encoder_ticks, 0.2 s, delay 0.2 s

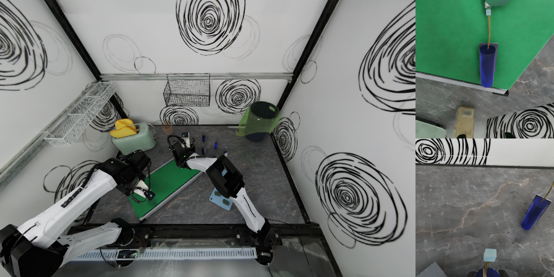R joints 47 135 99 -4 47 27, 484 45 99, 89 -11 -44, -8 -99 8, 19. L joints -24 68 57 -77 -20 96, 192 282 155, 17 30 -94, -87 50 0, 30. Camera -55 -71 801, 64 0 -77, 0 -100 0
2587,3585,3173,2003,2584,2351,19,1773,2823,2696,1174,1818,3136,30

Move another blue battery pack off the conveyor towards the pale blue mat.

2601,3424,2919,2224,2442,2235,0,1774,2846,2715,1181,1854,3129,31
